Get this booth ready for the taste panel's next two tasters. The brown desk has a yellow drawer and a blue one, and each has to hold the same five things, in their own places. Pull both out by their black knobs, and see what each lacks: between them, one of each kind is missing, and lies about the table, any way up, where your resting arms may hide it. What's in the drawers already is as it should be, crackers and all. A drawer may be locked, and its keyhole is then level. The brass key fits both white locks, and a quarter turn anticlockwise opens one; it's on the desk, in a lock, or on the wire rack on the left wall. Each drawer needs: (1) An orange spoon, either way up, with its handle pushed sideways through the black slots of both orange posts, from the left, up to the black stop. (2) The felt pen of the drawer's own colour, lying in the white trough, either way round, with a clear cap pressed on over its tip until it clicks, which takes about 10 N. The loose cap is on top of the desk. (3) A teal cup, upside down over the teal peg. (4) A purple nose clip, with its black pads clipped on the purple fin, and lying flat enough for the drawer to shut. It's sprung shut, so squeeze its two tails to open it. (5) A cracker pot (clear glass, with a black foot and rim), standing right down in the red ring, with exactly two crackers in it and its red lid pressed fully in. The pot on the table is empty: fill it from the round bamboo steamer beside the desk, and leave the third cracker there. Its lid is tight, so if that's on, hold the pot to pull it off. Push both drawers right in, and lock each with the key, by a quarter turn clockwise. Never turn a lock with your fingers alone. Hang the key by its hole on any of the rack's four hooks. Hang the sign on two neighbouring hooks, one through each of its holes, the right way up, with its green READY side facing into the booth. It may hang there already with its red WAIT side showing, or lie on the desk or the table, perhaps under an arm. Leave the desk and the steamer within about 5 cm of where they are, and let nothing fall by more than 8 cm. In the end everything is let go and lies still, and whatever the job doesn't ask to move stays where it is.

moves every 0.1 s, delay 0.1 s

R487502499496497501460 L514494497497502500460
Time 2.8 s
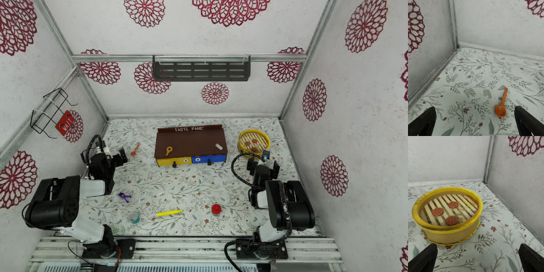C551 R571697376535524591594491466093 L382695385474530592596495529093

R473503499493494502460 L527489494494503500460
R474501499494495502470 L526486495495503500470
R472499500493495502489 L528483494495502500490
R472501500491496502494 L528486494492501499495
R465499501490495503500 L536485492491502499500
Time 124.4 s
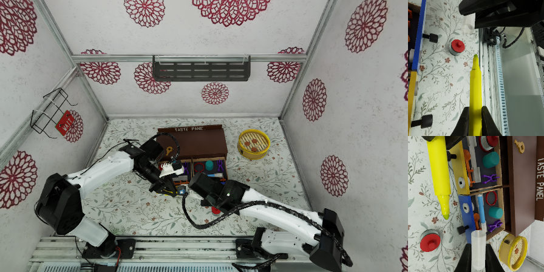C551 R497679332474578556507443582014 L468685326569563464502449414014

R501529479486491491490 L507489515505498492490
R503532477484490490490 L509488513505498492490
R503533475484490489490 L508489512505499492490
R503532475484490490490 L507489510504499493490
R503530476484491491490 L506489507503499494490
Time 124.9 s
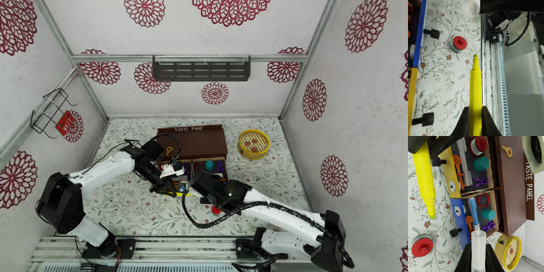C551 R496677334473575560508440579014 L468686327567565464503449414014

R504524478486493494490 L505491504502500495490
R503518481488495496490 L504493501501500497490
R502513485491496498490 L502495499
R500508490494497499490 L500497499
R499505494496498500490 L500498499
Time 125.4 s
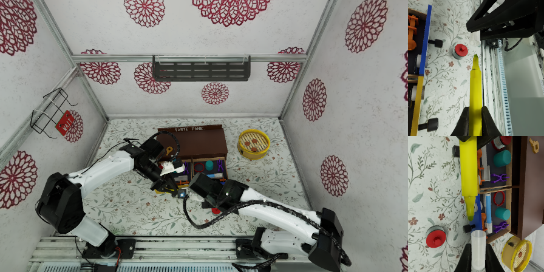C551 R497683330475583550500448585014 L469684329570562466501451413014

R499502497 L499498499
hold
hold
hold
R500499502
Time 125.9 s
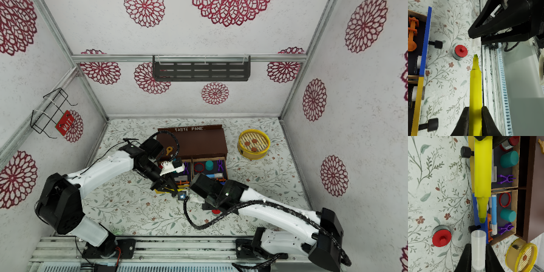C551 R497684328474584547499451587014 L469684329571562466501451413014

R500499502
R500499502
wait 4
R496499502
R492500504
R490499504
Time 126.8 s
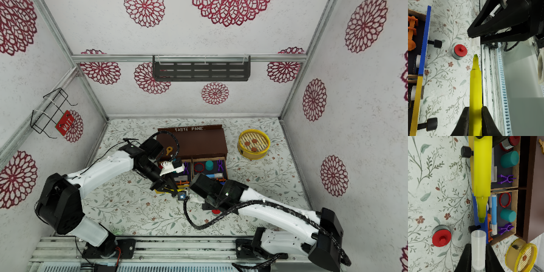C551 R497684328475585547498451587014 L469684328571562466501451413014

R488497504
R486493503502501503490
R484490503503501504490
R485488504503502504490
R485486505503502505490
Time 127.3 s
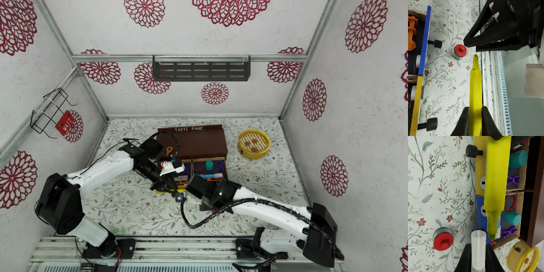C551 R495687328477586545496453588014 L469684328571562466501451413014

R484485505503502505490
R484485504503502505490
R486486504503502505490
R489486504503502505490
R491486504503502505490
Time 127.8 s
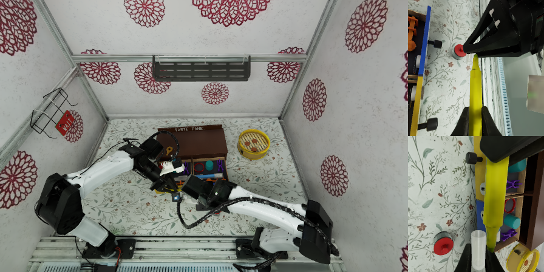C551 R492687328477586545496453588014 L469684328571562466501451413014

R492486504503502504490
R492486504503502504490
R493487505503502504490
R494488505503501504490 L500502499
R494490504503501504490 L500503498
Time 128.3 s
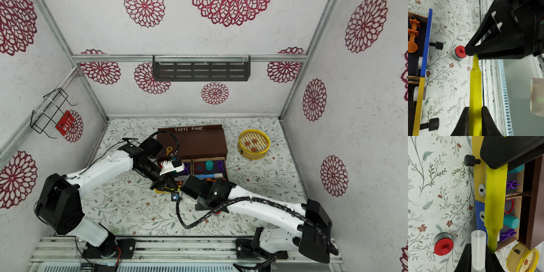C551 R491686328477586546498452588014 L469683329571562467501452412014

R495492504503501503490 L499503497
R496493504502501503490 L499504497
R496493504502500503490 L499504497
R496494504502500503490 L499504497
R495494504502500503490 L499504497
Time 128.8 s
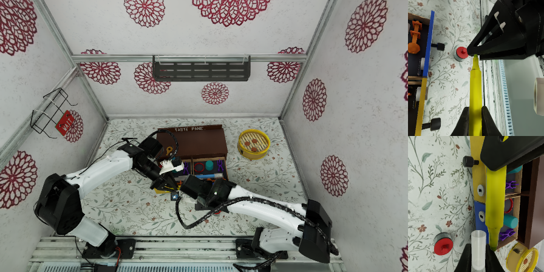C551 R491685328477585546498452588014 L469683330572562468501452412014

R495494503502500503490 L499504497
R495494503502500503490 L499504497
R495494503502500503490 L499504497
R496494504502500503490 L499504497
R496495503502500503490 L499504497
R495495503502500502490 L499504497
R495495502502500502490 L499504498
R495495503502500502490 L499504498
R496495503 L499504498
R496495503 L499504498
R496495503 L499504497
R496495503 L498504497
R496496503 L498504497
R496497502 L498505497
R496498502 L499506497
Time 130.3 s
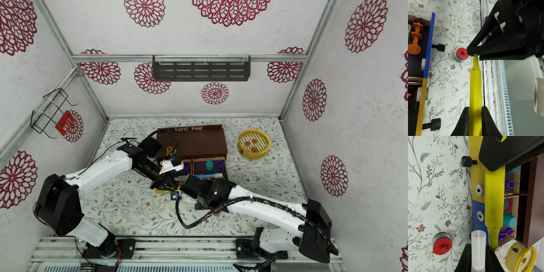C551 R491685329477585547498451587014 L469682330572561468501452412014

R496498501 L499506497
R496498502 L499506497
R496498502 L499506497
R496498501 L499506497
R496498501 L498506497498501502490
R496498501 L498506497498501502490
R496498501 L499506496498501502490
R497499501 L499506496498501502490
R497499501 L499506496498501502490
R497499501 L499506496498501502490
R497499501 L499506496498501502490
R502499501 L499506496498501502490
R506499501 L499506496498501502490
R509499501 L499506496498501502490
R509499500 L499506496498501502490
R511500500 L498507496498501503490
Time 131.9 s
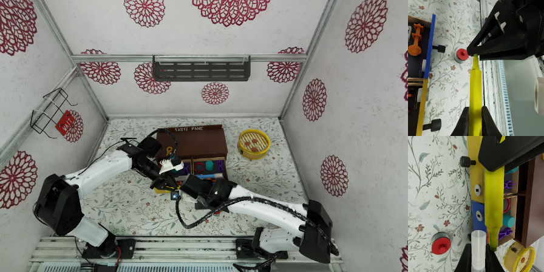C551 R491684329476585548498450587014 L470682330573560468501452412014

R514502499 L497508495498501504490
R516504499 L496510495498501505490
R518506499 L495511494497501506490
R519509499 L494512494497501507490
R519511499498501498490 L493514494497501509490
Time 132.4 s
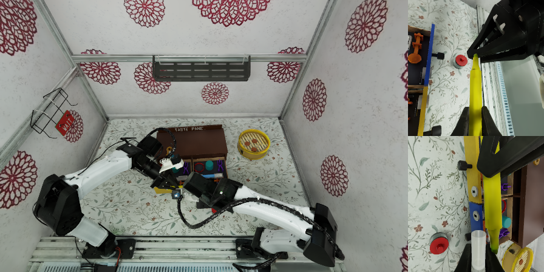C551 R492681329472583548498449586014 L471680330576556468498453412014

R519512499498502497490 L492515494497501509490
R519513499498502496490 L492515494497500510490
R518513499498503496490 L492516494497500510490
R518513499498503496490 L492516494497500510490
R517513498498503496490 L492516494497501510490
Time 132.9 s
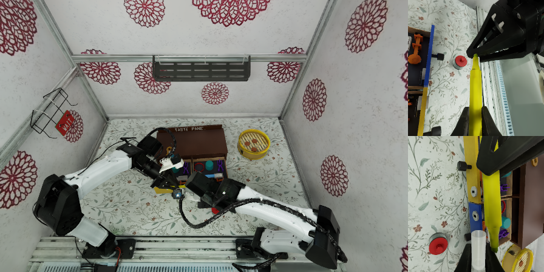C551 R493681330470582548499449586014 L471679330577556468498453412014

R513512497498502495490 L492516494497501510490
R509509497498501495490 L492514495498500508490
R506506498498501496490 L494512497498500507490
R505504498499501497490 L495510497499500505490
R504504498 L495509497498500505490
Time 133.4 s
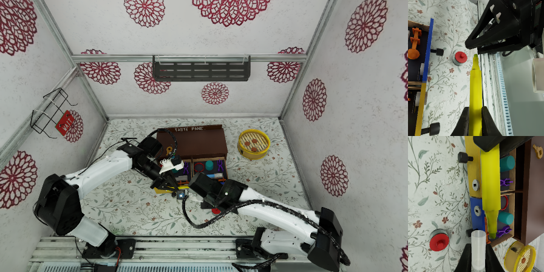C551 R496683329472583548499450587014 L470681330574559468500452412014

R503503499 L496508497498501504490
R503507494496498497490 L503497503
R508514488492497493490 L508486512506499492490
R508516487492496493490 L509484513506499490490
R508516486492496493490 L509484512506499491490
